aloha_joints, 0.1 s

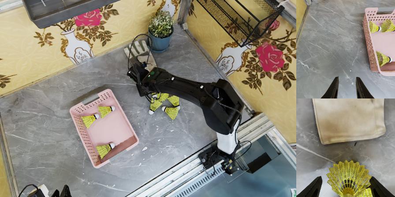R joints 24 121 90 -47 17 31, 427 -173 42, 31 -21 -93, -18 -97 16, 77. L joints 1 24 36 -54 0 0, 185 303 173, 74 0 -67, 0 -100 0, 30. Camera 155 -3 754, 29 -17 -94, -48 -88 1
[0.017, 0.421, 0.621, -0.940, 0.006, 0.005, 0.32, 0.412, 2.116, 1.566, -0.821, 0.303, 0.538, 0.84]

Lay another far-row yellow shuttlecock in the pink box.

[0.017, 0.421, 0.621, -0.940, 0.006, 0.005, 0.32, 0.409, 2.141, 1.573, -0.827, 0.318, 0.532, 0.78]
